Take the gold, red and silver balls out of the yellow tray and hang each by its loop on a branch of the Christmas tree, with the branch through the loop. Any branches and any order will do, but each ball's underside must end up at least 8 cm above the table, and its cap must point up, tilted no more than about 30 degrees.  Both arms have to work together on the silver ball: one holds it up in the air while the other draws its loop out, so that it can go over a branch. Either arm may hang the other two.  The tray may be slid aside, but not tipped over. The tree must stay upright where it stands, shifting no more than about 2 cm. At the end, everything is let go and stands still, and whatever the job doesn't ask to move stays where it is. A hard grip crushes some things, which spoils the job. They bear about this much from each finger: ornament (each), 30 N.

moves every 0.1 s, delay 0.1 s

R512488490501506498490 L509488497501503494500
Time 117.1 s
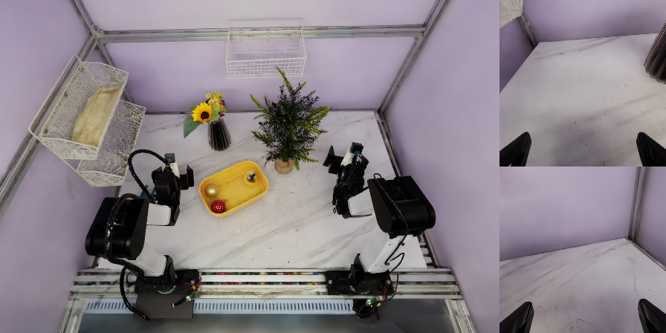C558 R588696392520512597597508479093 L429706383484537591598514511092

R525477480503513496490 L518476495502506488500
R529473460502522496476 L533459488502513484490
R529475447501529498481 L546451483501518482490
R514496441497529502473 L558460478494523484486
R498515441495526506483 L563472474487526487491
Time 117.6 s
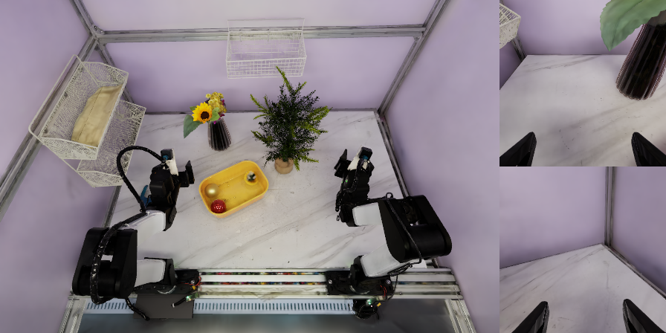C558 R593687378539508592592506460057 L440688379503531595600499497079

R482529442495521509473 L564497471478528495487
R473533441498518511481 L563515468472530503491
R463523445505511514480 L563532466467532512494
R458515450510506517490 L561539464466533518500
R449507457513499523495 L559541464466533522500
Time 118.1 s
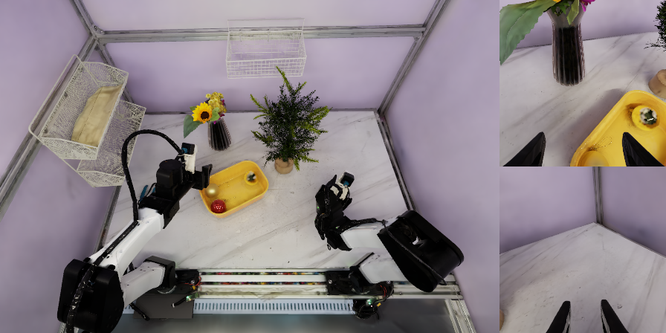C558 R575696360543516589588514455023 L463685371533550580594495465065

R441503463514493528500 L556540462468532524500
R434499471512488533500 L547523468477526521500
R429495478509484536500 L538507473484520518500
R454494488506491528500 L519500482491511512500
R479495495504497517500 L505499489495505508500
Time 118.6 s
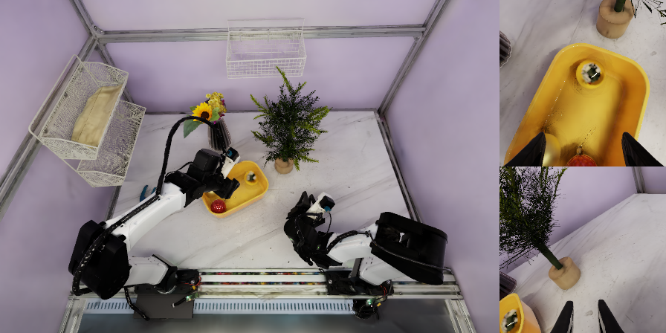C558 R546698347517514597585548478021 L486693360541578547575501434065

R495497500502501510500 L495504493496501506500
R499497501502502505500 L494504496497500504500
R499498501501502503500 L496502498499500503500
R499498501 L497500499
R500498501 L498500500
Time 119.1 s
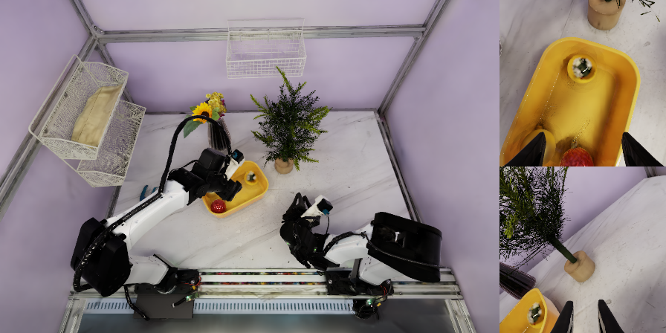C558 R543697347514514598579558481021 L486694358538582543573502432065

R500498501
L500498501
hold
hold
hold
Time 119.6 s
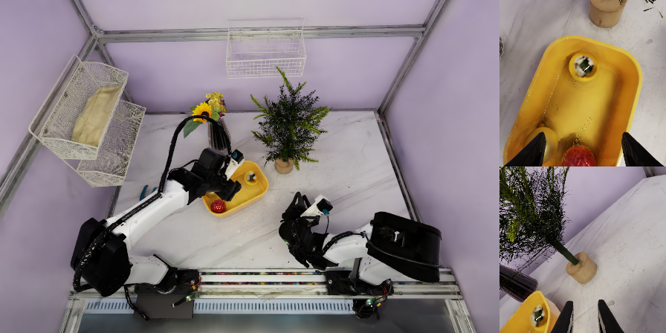C558 R542696347515513598578559480021 L486693358537582544573503432065

hold
hold
hold
L510512512
L520524523
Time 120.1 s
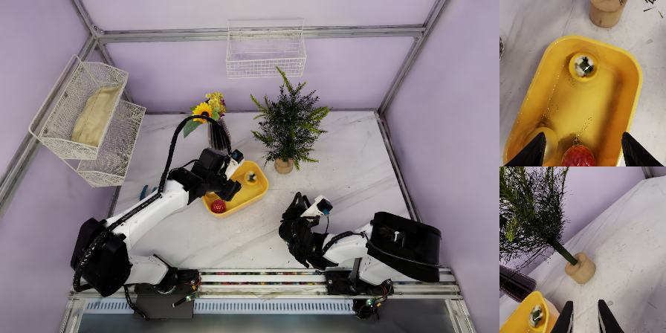C558 R543697347515513598579558480021 L486694358537582543573503432065

L528534533500499499500
L532534537
L525515528504498496500
L517499520505498495500
L510489511505498495500
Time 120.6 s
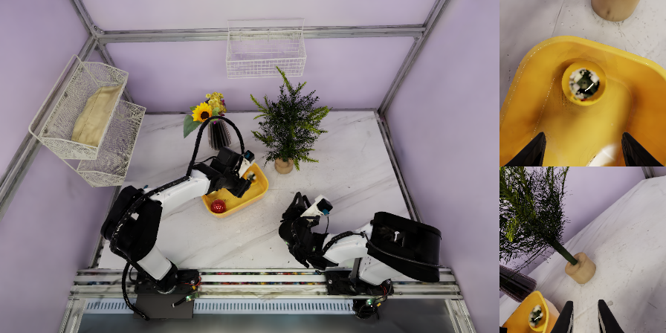C558 R543697347515513598579558480021 L494708367534585540573503431065

L507490507504498496500
L505494504503498497500
L504496502502499497500
L503497501
L501498500
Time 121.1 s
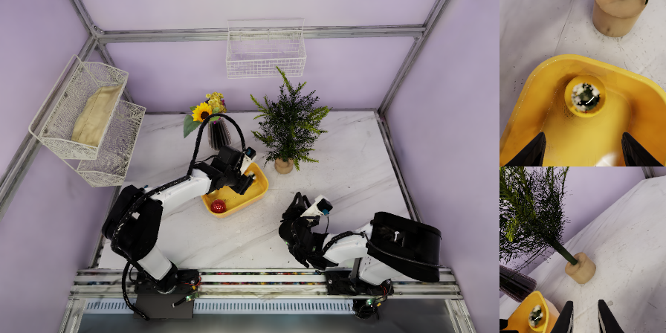C558 R543697347515513598579558480021 L495706370537582543574503432065

hold
L499500498
L499501497
L498501497
L499501498
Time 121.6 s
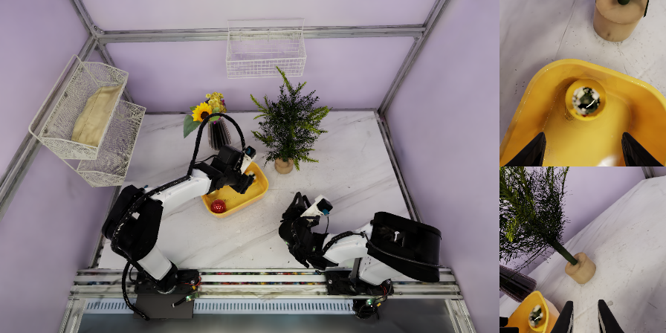C558 R543697347515513598579558480021 L495706370537582544574502433065

L499499499
hold
hold
hold
hold
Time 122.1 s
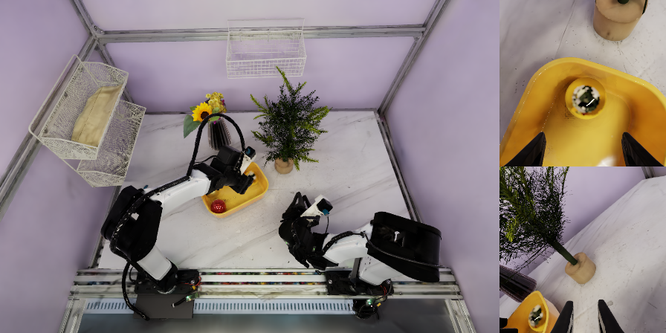C558 R543697347515513598579558480021 L495706370537582544574502433065

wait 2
L504511504
L509522508500501500500
L513530512
L515538513500502500500
L515537514
L515532515
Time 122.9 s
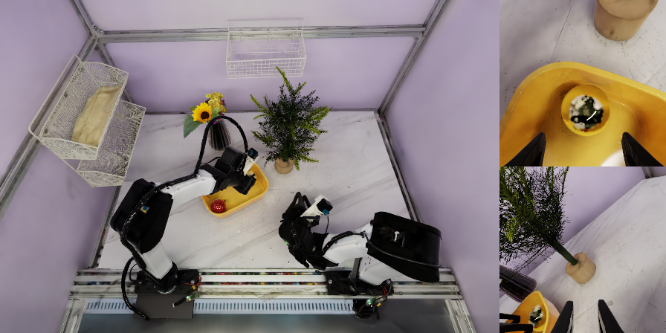C558 R543697347515513598579558480021 L498714373537582543574502432065

L514524514
L513517513
L512509511
L511504510
L510502508
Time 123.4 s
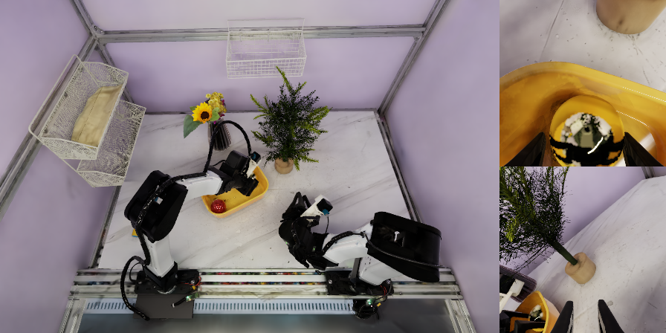C558 R543697347515513598579558480021 L500721375537582543574502432065

L509502507
L508504506500501499495
L507504506500501500495
L507504505500501500492
L505504504500501500492
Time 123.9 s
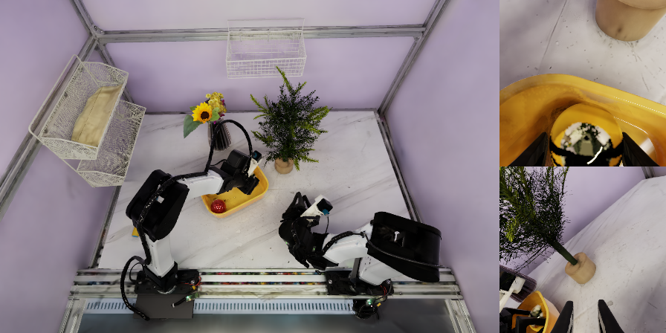C558 R543697347515513598579558480021 L502721377538581544573502432058

L503503501500500500492
L501502500500500500494
L501502500500500500495
L500502500500500500495
L493485492499500500506
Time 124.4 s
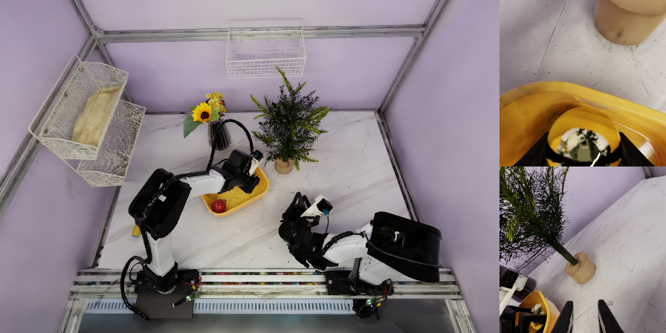C558 R543697347515513598579558480021 L503721377539581544573502432056

L485468484
R487500500499494507500 L479451477
R474500501497489514500 L474437474
R454497498495481524500 L473438457489503492500
R439494495493475531500 L470448440476507486500
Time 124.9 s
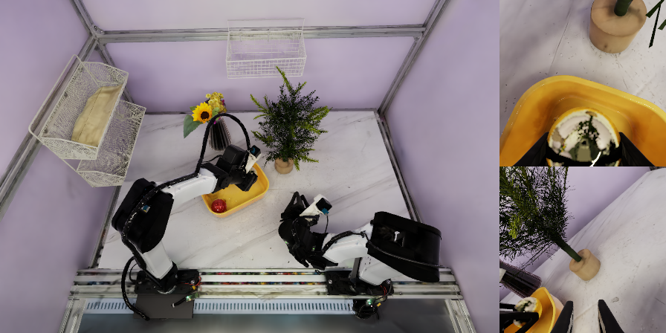C558 R539696347510515598575564483021 L500706372541579545572501431056

R430489488492472535500 L470445433467509474500
R427485483490471537500 L475435430463510464500
R426479478489470538500 L486429440465509458500
R427474475489470538500 L495427449467508456500
R429468474488470538500 L510444461467505459500
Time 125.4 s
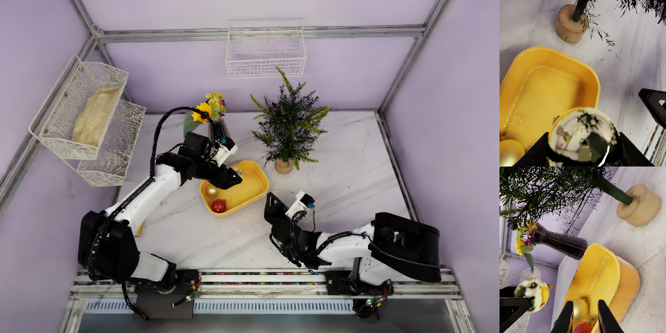C558 R512691343468519593541591496021 L488681356573567515558451435056

R430462473488470537500 L519459470465503462500
R439462477488473533500 L517473477473502473500
R447464480490475528500 L510484485482501483500
R465476486493482519500 L503491489490501491500
R480487490496488511500 L500495491493500494500
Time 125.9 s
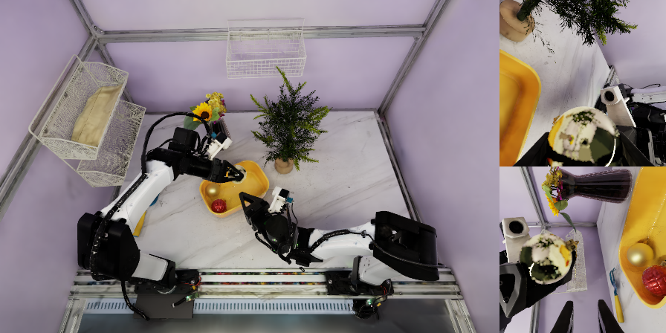C558 R491678338437510577505600492021 L493671351589545498539421452056

R490495493498493505500 L499497492495500496500
R494496495499496503500 L498499493496500497500
R495496496500497503500 L498498494498500498500
R496496497500498502500 L497497497
R497496498 L498496498
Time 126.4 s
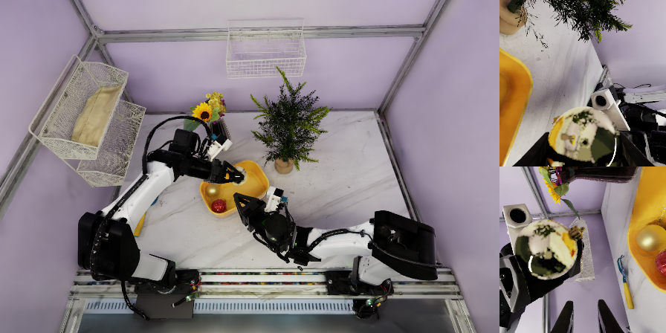C558 R489677336434509574502599489021 L494671349591542496536418456056

R498497499 L498496498
R499497500 L499498498
R499498500
hold
hold
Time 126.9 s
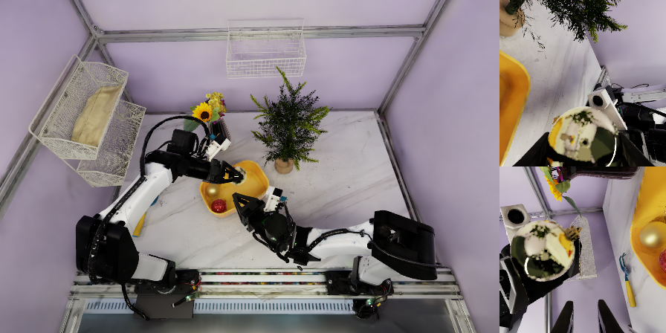C558 R488677336433508574501599490020 L493670349591541496535418455056

hold
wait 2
R496498504500499500500
R492496508
R491497509
R493500508
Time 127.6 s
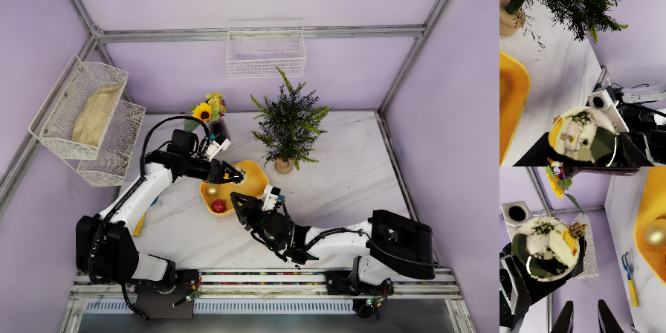C558 R486675338432507573499599490020 L493670349591541496535418455056

R494505510
R493506512
R495506513
R499505512
R502503508
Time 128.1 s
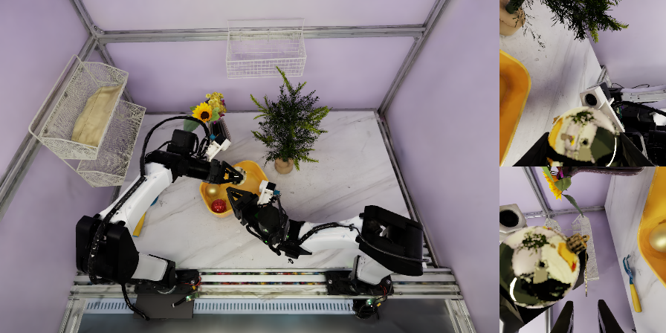C558 R484677342432508573500599489020 L493670348591541496535418455056

R503502507
R503502505
R504504505
R504506505
R505508505
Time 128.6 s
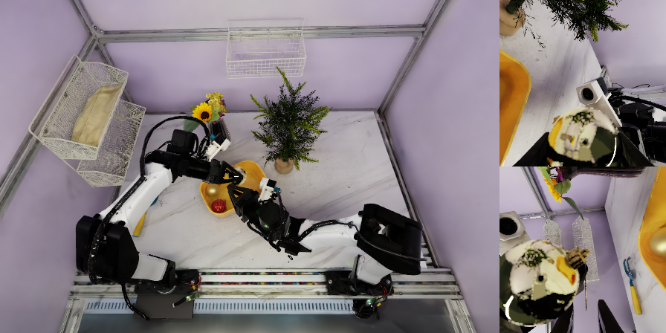C558 R484676343432508573500599489020 L493670349591541496535418455056

R506510507508499492500
R507511508515499485500
R509511509519500481500
R510509508520500480500
R510506506516500484485
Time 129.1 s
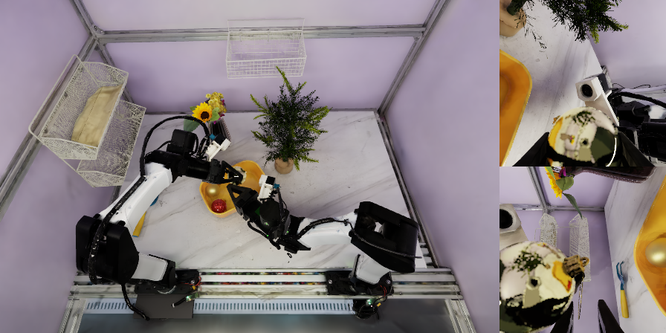C558 R484679345430508571513599502020 L493670349591542497536418455056

R509505505512501488485
R508507503512500488494
R507509502514500486500
R509511503522499479500
R510513504528499472500
